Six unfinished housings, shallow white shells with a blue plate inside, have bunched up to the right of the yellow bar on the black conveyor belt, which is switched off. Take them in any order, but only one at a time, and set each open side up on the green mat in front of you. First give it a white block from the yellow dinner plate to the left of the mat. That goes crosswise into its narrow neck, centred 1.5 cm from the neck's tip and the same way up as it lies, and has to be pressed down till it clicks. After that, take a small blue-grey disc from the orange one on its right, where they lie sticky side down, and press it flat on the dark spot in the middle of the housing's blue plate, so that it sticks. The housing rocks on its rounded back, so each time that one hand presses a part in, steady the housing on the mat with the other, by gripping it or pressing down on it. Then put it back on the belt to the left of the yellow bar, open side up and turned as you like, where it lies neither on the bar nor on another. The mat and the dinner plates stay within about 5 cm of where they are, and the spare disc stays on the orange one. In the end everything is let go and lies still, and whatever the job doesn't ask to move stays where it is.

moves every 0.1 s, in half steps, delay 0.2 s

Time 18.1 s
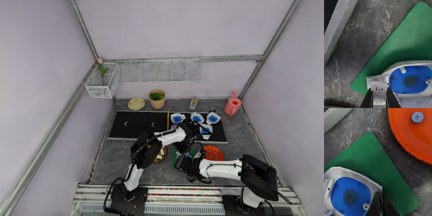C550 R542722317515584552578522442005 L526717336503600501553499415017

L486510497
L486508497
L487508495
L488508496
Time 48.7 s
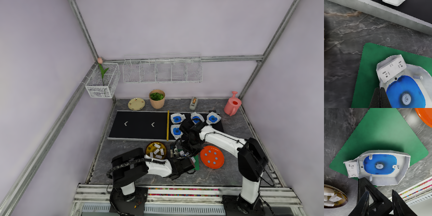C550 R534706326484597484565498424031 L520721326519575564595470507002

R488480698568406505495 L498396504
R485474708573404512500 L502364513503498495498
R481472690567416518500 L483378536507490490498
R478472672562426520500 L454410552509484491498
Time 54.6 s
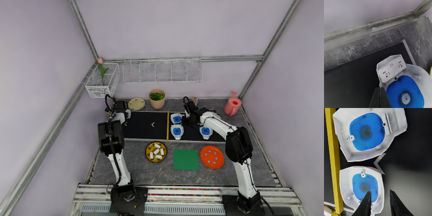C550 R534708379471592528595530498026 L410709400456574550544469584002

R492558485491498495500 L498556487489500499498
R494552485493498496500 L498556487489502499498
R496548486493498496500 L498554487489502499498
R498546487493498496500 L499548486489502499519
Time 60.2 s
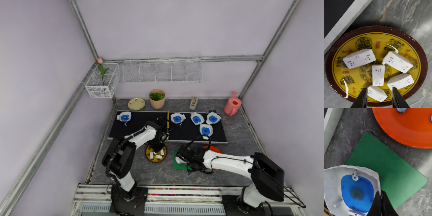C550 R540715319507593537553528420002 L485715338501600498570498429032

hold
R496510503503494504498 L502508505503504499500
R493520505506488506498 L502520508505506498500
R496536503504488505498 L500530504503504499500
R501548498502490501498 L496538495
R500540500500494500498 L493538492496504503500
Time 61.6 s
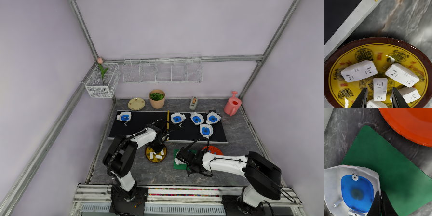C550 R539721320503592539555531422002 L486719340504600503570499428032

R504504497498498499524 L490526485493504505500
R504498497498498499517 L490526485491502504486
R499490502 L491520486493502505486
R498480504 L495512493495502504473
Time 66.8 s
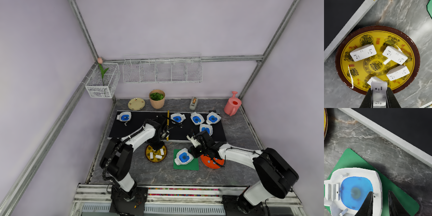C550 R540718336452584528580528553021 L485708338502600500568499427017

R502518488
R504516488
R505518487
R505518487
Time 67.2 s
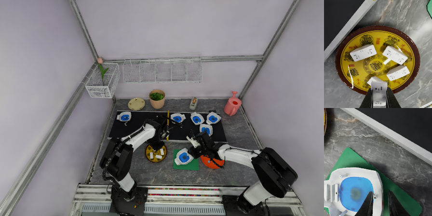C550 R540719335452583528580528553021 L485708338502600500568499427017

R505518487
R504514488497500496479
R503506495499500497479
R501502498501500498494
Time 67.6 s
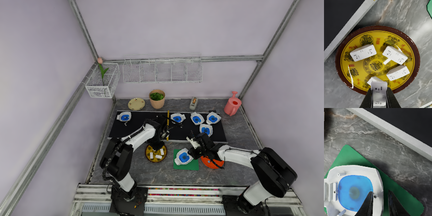C550 R540721334453584527580528553013 L485708338502600500568499427017

hold
R503498499
R504496497
R505474498
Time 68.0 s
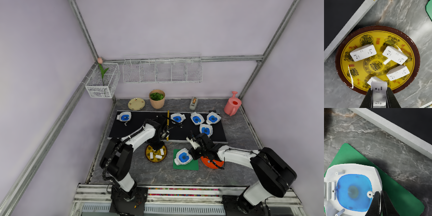C550 R540721334453584528580527553005 L485708338502600500568499427017

R504454500499502497496
R507452499500518500496
R503450504502534501496
R505460491503562504496
R513476480501586503496
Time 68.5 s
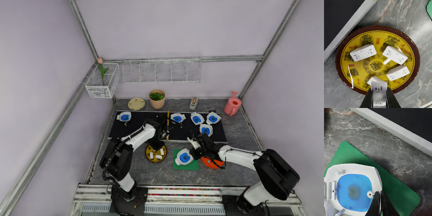C550 R541719333456585528583526549005 L485708338502600500568499427017

R521486466501604503496
R526490464502618501496
R528488465504624502496
R532486465506628501496
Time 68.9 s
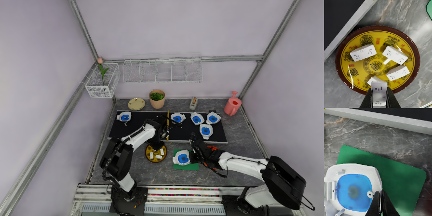C550 R539717325472586542596525513005 L485708338502600500568499427017

R527482476508620502496
R523482478509610500496
R523484487509588500496 L515502497500492500490
R520484493508566498496 L532502495500486500490
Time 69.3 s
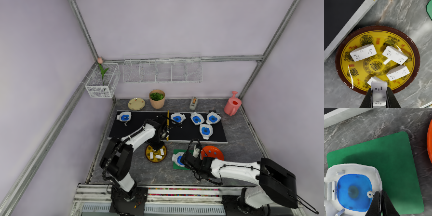C550 R538717318494586550592524469005 L485708338502600500568499427017

R520494502508542498496 L576502489499478502490
R516504504508526498496 L612502486499472502490
R518518505506514497496 L646502486500472500490
R518526505506508494496 L656504484500472500490
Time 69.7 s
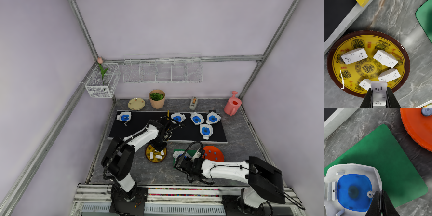C550 R538718316507586551578527443005 L492709336502600500570499429017

R519522503505506491496 L629512488500474500490
R516512504505504491496 L598524491499478502490
R514504503502502492496 L547528493498482504490
R518504501500502491496 L520528502498486504490
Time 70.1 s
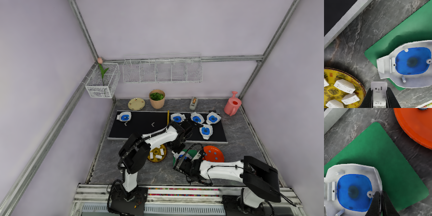C550 R538721316509585552575529441005 L517709333503600501574498433017

R518504501500502491496 L507518504499490502490
R518504501500502491496 L504512505499492502490
R516504500499500490496 L504512505499494502490
R516504500498500492496 L503512504
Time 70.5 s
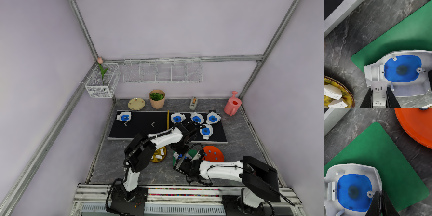C550 R538721317509584553575529441005 L520712332502600500577498436017

R514504496498500492496 L503512504
R512504495497500494496 L503512504
R512504495497500494496 L504508502
R509504496496500495496 L503504504
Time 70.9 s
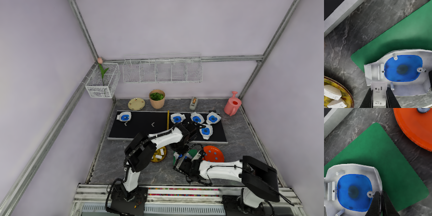C550 R539721317510583554575529441004 L520713332502600500578498437017

R507504495 L504498505
R506504494 L504496505
R506504494 L504496502
R506504494
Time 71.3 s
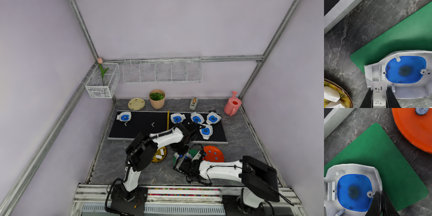C550 R539721317511583554575529440004 L521713333501600499579499438017

R504504493
R503504495
R503504495
R505504496
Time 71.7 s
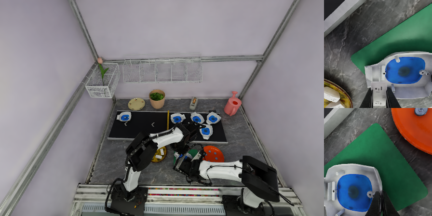C550 R539721317512583554575528440004 L521713333502600499579498438017

R503504495
R503504495
R503504495
R503504495
R504504497
R504504497
R504504497
R504502497
R504502497 L497510505
R504502497 L493522510
R504502497 L492522507
R504502497 L488524505
R504502497 L487522500
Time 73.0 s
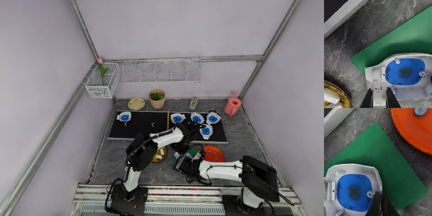C550 R539721317512583554575528440004 L521714333502600500579498438017

R504502497 L486522497
R504502497 L486522497
R502502496 L484524496
R502502496 L484524496
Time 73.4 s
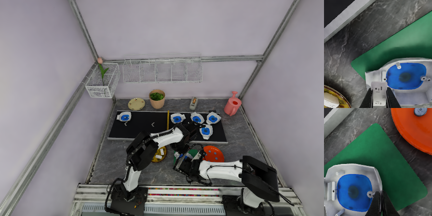C550 R539721317512583554575528440004 L522715334503600501579498439017

R502502496 L484522496
R504502497 L484520496
R504502497 L484518496
R502502496 L484516496
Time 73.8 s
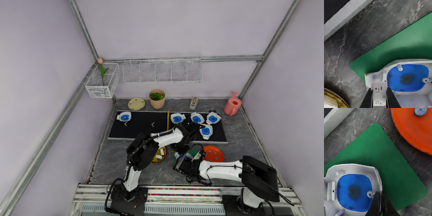C550 R539721317512583554575528440004 L522716334503600501579498439017

R502502496 L484514496
R502502496 L484514496
L486512497
R502502496 L492508498
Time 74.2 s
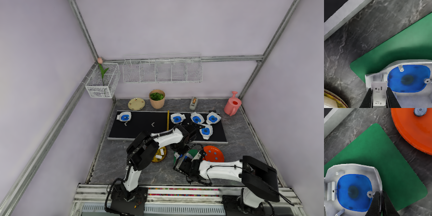C550 R539721317512583554576528441004 L521717334503600500579498439017

L497504501
hold
hold
hold
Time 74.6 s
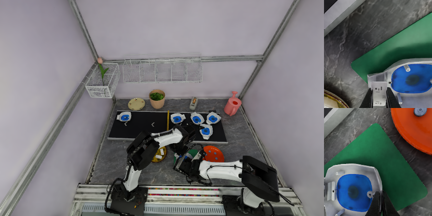C550 R539721317512583554576528441004 L520718334501600500579499438017

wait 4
L500502500
L502506501
L500510500
L500514500
L500510500
L500508500
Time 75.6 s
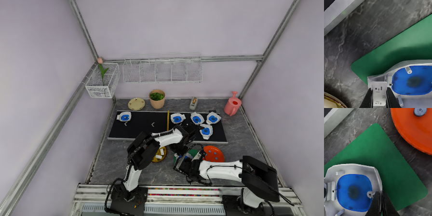C550 R539721317512583554576528441004 L520719334501600499579499438017

L488530489494500506490
L476550480491500513490
L463568471485500519490
L451586460480500525490
L438600451476500532490
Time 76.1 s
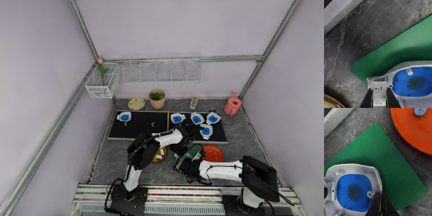C550 R539721317512583554576527441004 L520720334501600500579499438017

R502504496 L427608442471500537490
R502504496 L500500500500500500490
R502504496 L500500500
R502504496 L504496502
R502506496
R501504498 L502496501499500502514
R499504502500500500496 L504496502
R497502501 L504498502
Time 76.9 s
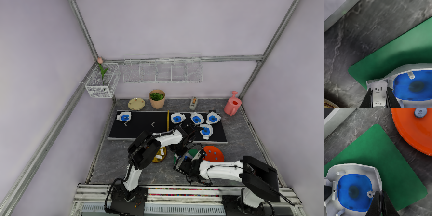C550 R539721317512583554576527441004 L520721334501600499579498438018

R497502501 L504494502500500500491
R497502501 L504490505500500500491
R497502501 L505488503500500500494
R497502501 L505482503
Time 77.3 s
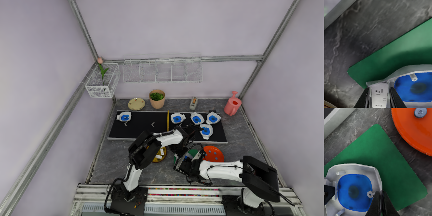C550 R540721317512583554576527441004 L519722333500600499579499438024

R497502501 L502476501
R497502501501500503522 L498468499
R497502501501500503522 L500460500
R493492505504502505515 L498444499
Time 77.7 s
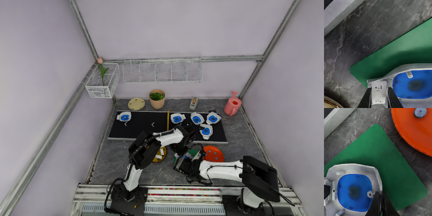C550 R540722316513584552577525441010 L520719334501600498579499438021

R483478514509502509500 L496428500
R483468516509504509500 L493434501
R482456517509504509500 L490448501
R474424522510504510500 L487462502
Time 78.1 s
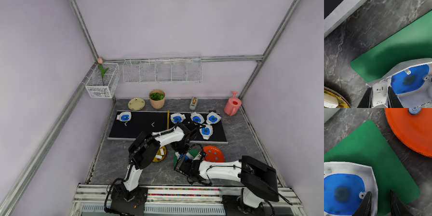C550 R542723315515585550578521441025 L522714334501600496578497438021

R462390532515504515500 L491472500
R465388540519504519500 L497472501505500496500
R474394545524504527500 L501472503506500494500
R514416542524502527500 L504472505507494490500
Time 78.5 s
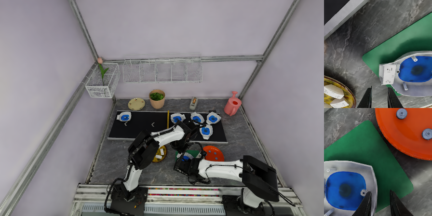C550 R543718313520588544580511441025 L520713334498600497578500438021

R544434537522500526500 L509476505509488487500
R574446531517498527500 L508486502515470481500
R581450535512494532500 L507498499519454474500
R572450539502490538500 L501502494528430465500
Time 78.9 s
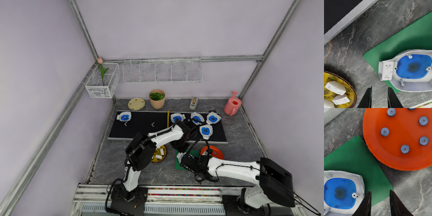C550 R554714312521589540580508441025 L521709334502600500580498440021

R560452541497486539500 L506494494539414457500
R534454543482484542500 L504490493553398456500
R518458539468480542500 L509486491561390454500
R484458546461482543500 L505490491565388460500
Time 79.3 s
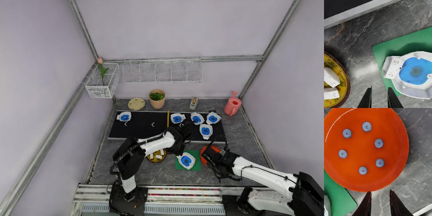C550 R576713309510597522578506438025 L515709330512598519596494472021

R457452559460484544500 L497492494566386465500
R437460570469486540500 L500498500560402473500
R433470573475490534500 L497504501553416478500
R444494570491494525500 L493522508537440486500
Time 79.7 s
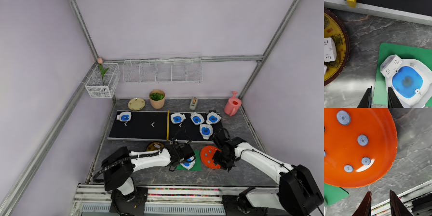C550 R576711310492598483580496440025 L516707323508586551597482514021

R456512569502498517500 L492532507526460494500
R472518560515500510500 L493524508518476496500
R483514561524502506500 L495520504513486498500
R488502569532502504500 L495516502509492500500
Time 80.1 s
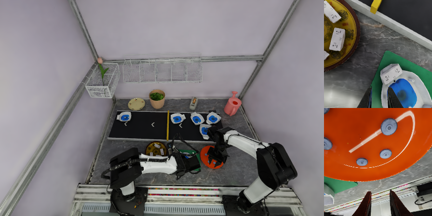C550 R570715311485592464582492443025 L515710323499578562591475533021

R492498570535502503500 L494514499505496503500
R492496569534502500500 L492516498504498505500
R494496570534504500500 L493516496503500506500
R494496570534504500500 L493516496503500506500
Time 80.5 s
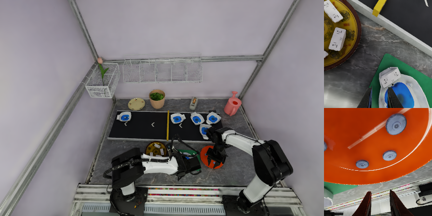C550 R569716311483591461582492444025 L516710324498577564589472536021

R494496570534504500500 L493516496503500506500
R493494564532504499500 L494510499
R494492558530502500500 L497504501
R493490546524502502500
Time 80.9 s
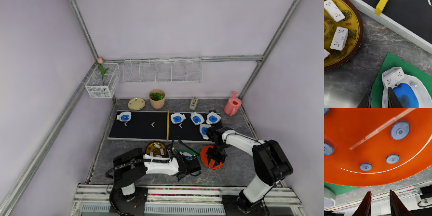C550 R569717313482592465582494443025 L515712323496576565590474536021

R495492531518502501500
R496496516509502500500
R499500506
hold
